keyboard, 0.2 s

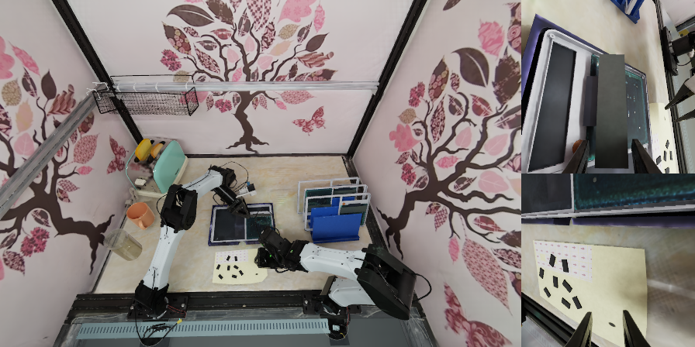R -13 850 268, -51 85 15, 86 50 10, 28. L -68 844 468, 68 57 -45, 5 -66 -75, 39. Camera 892, -1 77 64, 100 1 0

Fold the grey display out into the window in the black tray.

L> d2 r6 w2 i6 z15
